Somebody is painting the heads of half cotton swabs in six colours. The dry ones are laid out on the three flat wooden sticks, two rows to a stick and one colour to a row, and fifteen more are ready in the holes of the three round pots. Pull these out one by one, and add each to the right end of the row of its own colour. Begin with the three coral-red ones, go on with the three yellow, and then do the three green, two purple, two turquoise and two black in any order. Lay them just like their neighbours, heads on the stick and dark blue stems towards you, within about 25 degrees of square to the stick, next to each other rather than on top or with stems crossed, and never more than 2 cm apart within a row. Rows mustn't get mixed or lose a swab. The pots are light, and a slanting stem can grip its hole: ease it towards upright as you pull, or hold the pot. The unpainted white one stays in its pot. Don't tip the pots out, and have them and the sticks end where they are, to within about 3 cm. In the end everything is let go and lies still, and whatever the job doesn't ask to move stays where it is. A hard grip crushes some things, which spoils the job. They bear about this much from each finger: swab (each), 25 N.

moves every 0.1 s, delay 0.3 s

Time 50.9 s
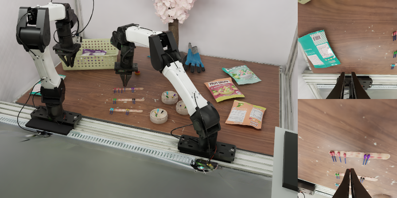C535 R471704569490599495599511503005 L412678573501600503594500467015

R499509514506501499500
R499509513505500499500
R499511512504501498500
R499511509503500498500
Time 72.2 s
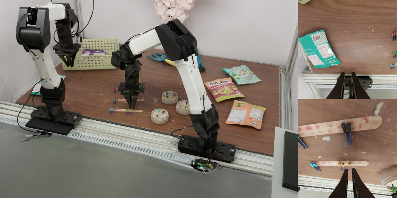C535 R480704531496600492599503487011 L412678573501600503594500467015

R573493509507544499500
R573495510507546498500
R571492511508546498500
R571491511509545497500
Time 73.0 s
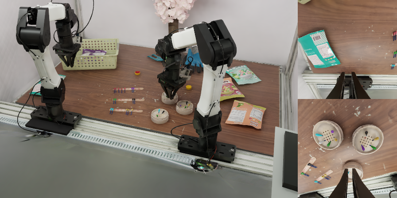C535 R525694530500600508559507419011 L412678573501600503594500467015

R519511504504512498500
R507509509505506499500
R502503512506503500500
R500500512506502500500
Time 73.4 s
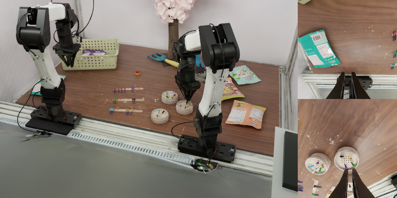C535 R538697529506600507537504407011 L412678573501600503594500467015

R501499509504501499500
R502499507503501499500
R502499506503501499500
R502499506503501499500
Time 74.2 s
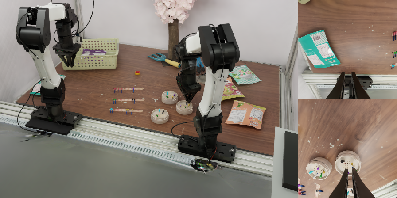C535 R538699531507599511534508406011 L412678573501600503594500467015

hold
hold
R500502500499499500500
R499505499498498500500
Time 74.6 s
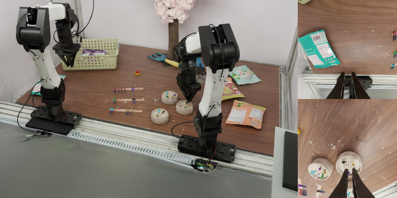C535 R539699531507599512533509406011 L412678573501600503594500467015

R500508498496499500500
R500511496494499499500
R500512495494499499500
R500512495494499499500
R500508496496499500500
R500506497497499500500
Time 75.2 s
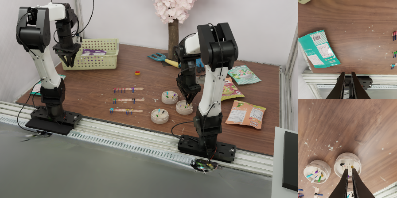C535 R539701531508599508533505406011 L412678573501600503594500467015

R500503498
R500503498
R500502497
R500502497
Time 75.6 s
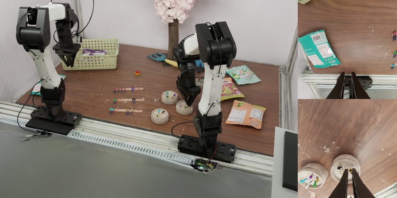C535 R539703530509600504533501406011 L412678573501600503594500467015

R500502497
R499502498
hold
hold
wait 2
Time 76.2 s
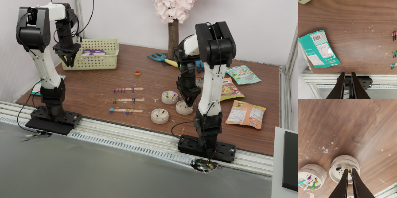C535 R539704530509600504533500406011 L412678573501600503594500467015

R499499500499499500494
R499499501499499500494
hold
hold
R500498501500500498500
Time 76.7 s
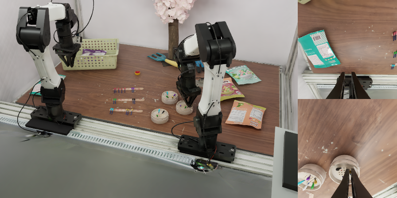C535 R539704529509600503534500406006 L412678573501600503594500467015

R500497501501500496500
R501496501503501492508
R502495502505501489500
R502494502506501487500
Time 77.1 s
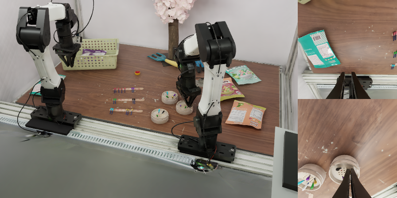C535 R539704529509600503535500406004 L412678573501600503594500467015

R503494502506502486500
R504494501506503486500
R505493501506503487500
R506491502506503489500
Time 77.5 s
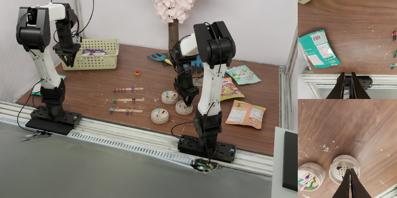C535 R538704529517598505537499407004 L412678573501600503594500467015

R506490503505503492500
R507487504504503494500
R506484505504503496500
R506482506504502497500
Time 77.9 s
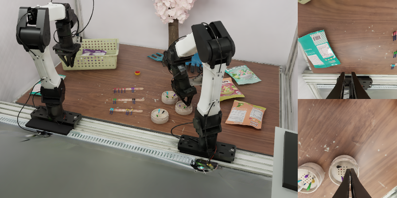C535 R539703529527596508537498407004 L412678573501600503594500467015

R506482505504502497500
R506484505504502498500
R504486505504501498500
R504488505505501499500
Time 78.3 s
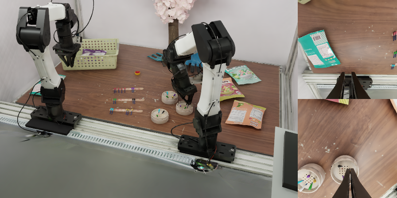C535 R539701529529595508536497407004 L412678573501600503594500467015

R504489505505502499500
R504490505505502499500
R504490505505502499500
R503492504504501499500
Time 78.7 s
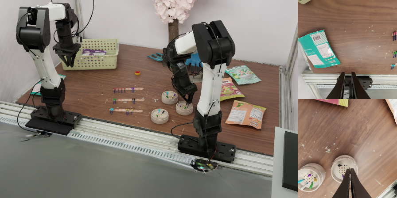C535 R540700529530595507536496407004 L412678573501600503594500467015

R502494504503501499500
R501497502
hold
hold
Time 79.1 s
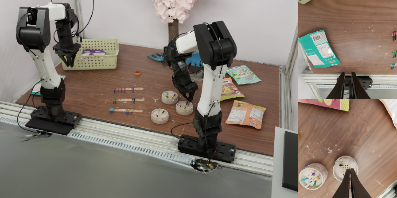C535 R540697530531595511536499407004 L412678573501600503594500467015

hold
hold
R498492502
R496484504502499501500
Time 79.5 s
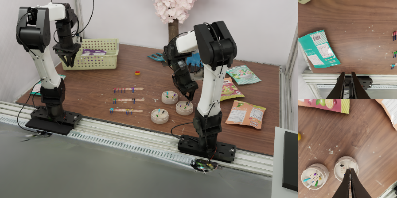C535 R541697530531594511535499406004 L412678573501600503594500467015

R486475502501493503500
R476472497499487504500
R454484491495474508500
R435500487491463512500
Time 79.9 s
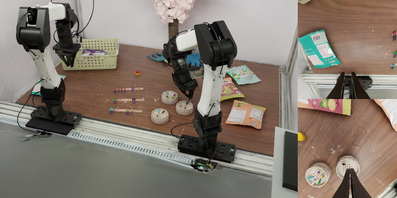C535 R540694532531594512535501406004 L412678573501600503594500467015

R420512485487454515500
R410515489485450518500
R404516494484448519500
R401516494483446519500
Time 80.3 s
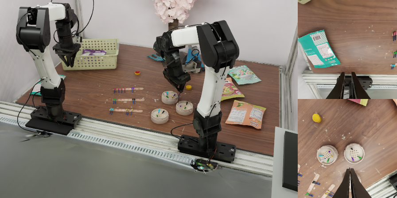C535 R527688531521596518555503417004 L412678573501600503594500467015

R411517492482450517500
R421518488481454514500
R445525485481464508500
R464532481481472503500
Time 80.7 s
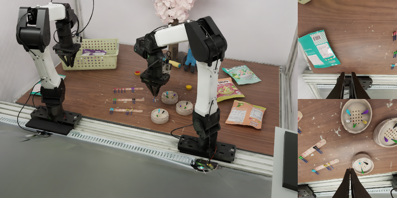C535 R497692531497600505590505457004 L412678573501600503594500467015

R484530479484482500500
R493523481487489499500
R495513485491493501500
R494508489494494502500
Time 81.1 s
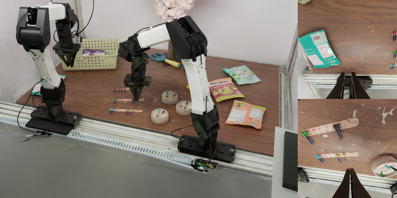C535 R485699530494599491598505481004 L412678573501600503594500467015

R494507491495495502500
R494507491495496502500
R494507491495496502500
R494507491495496501500
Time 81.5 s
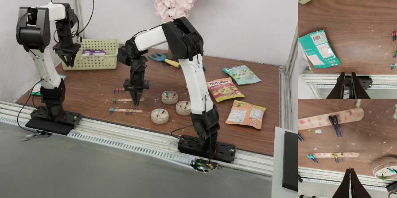C535 R485701528495599486599503485004 L412678573501600503594500467015

R495507492496497501500
R496505494497498501500
R497501497
R499500500
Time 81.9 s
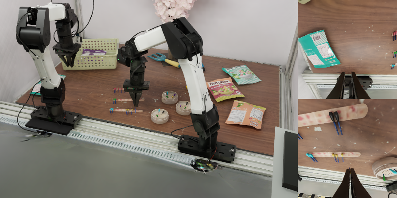C535 R484702527495598483599503487004 L412678573501600503594500467015

hold
hold
hold
R499505502
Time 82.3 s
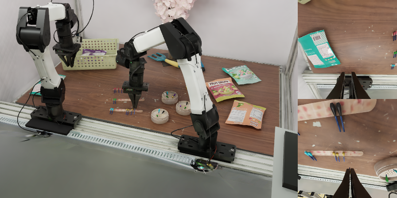C535 R483703526494598481599504488004 L412678573501600503594500467015

R497509503500502499500
R498512507502502499500
R498513510504502498500
R499511513506501498500
R500510514507502497500
R501511514507502497500
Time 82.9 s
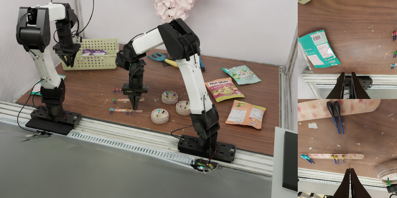C535 R483706526495598480599503488004 L412678573501600503594500467015

R501513515507502496500
R502512513506502496500
R501510511505502497500
R501505508504502498500
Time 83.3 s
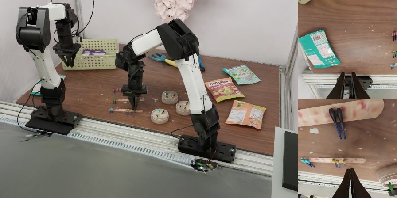C535 R483707527496598482599502489005 L412678573501600503594500467015

R501502506503502499500
R501501506503502499500
R501501505503502499500
R501501505503502499500
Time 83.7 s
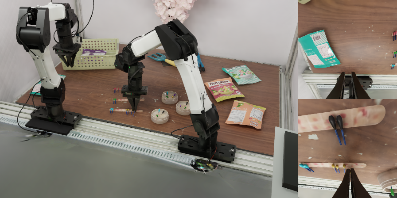C535 R483709529497599483599501489005 L412678573501600503594500467015

R502502505503502499500
R502502505503502499500
R502501505503502499500
R502501505503502499500
R502501504
R502501502
R502501500
R502501499
R502500499
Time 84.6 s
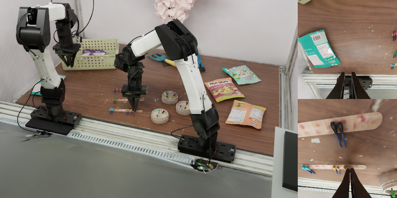C535 R483709530497599486599501487005 L412678573501600503594500467015

R502500499
R502500499
R502499499
R502499499
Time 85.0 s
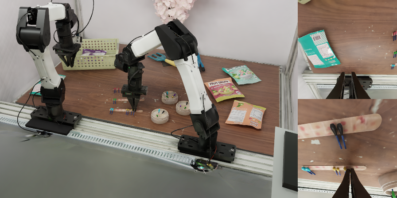C535 R483709530497599486599501487005 L412678573501600503594500467015

R501499499
R501499499
R501499499
R501499498
R501499498
R500499498
R501499499
R500498499
hold
R498498500
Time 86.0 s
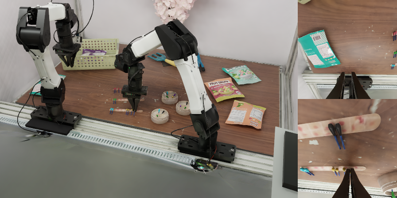C535 R483710530498599486599501487005 L412678573501600503594500467015

R498498501
R498498501
R498498501500500501514
R498499501500500501506
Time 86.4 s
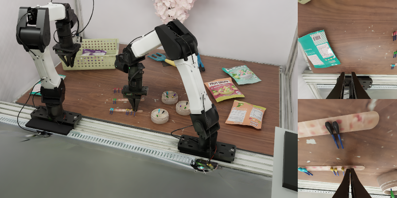C535 R484710530498599486599500487005 L412678573501600503594500467015

R498499501
R498499501
R498499501
R498499501
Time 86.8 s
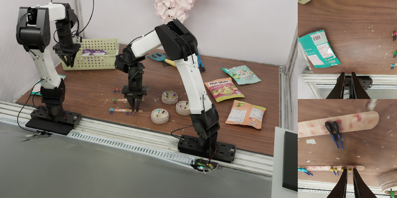C535 R484710530498599486599500487013 L412678573501600503594500467015

R498499501
R497491503503500502500
R495483505504500504500
R496467507508500507500 L507501499500504500500
R498454508511501510500 L513502497500508500500
R526455501510503508500 L526503494500515500500
R555465492507505504500 L536505491500522500500
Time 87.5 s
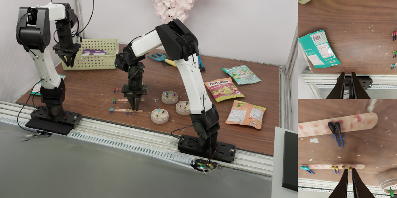C535 R483708530497599488599502487011 L412678573501600503594500467015

R582482486503506499500 L550507488501530500500
R589491485502506496500 L558509485501536500500
R588494484501504495500 L568510484501542500500
R588494483501502494500 L573513485501545500500
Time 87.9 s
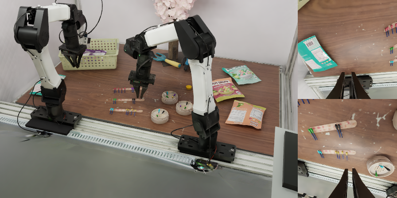C535 R496692529487599499597513481011 L423678570502600503585500448015

R588493482501502494500 L577513487501546500500
R590493480500501494500 L581508491503546498500
R590493477499500493500 L584506493504547496500
R589493475498498493500 L585506493504548495500
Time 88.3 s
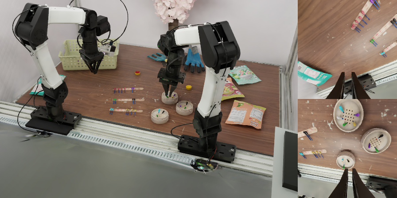C535 R521688525489599503595512472011 L442682563502600501556500417015

R587495472496495493500 L585507491503549495500
R585495471495494494500 L586508489503550496500
R581494474496491495500 L586508486502552495500
R578490479497489496500 L586509484501553496500
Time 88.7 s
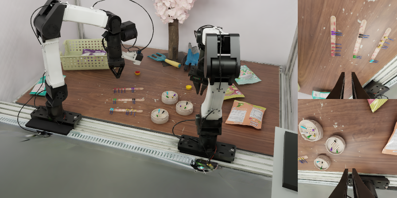C535 R551683520494600507591508460011 L468684559504600502510501400015

R566491487498487497500 L584510482500553496500
R554494491498486497500 L582511481499554497500
R534498495499486498500 L568513478498551499500
R520499498499488499500 L556514477498548501500
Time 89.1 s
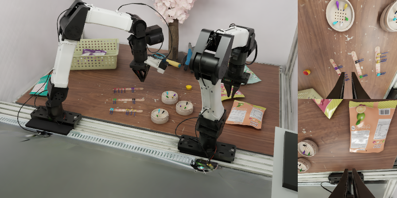C535 R579680510499600505589503455011 L496687555509600502460505409015

R511501501499491500500 L534520478497539504500
R507501502499494500500 L520525480496532506500
R504502502499496500500 L504526483495521507500
R503502501 L498524487495514506500
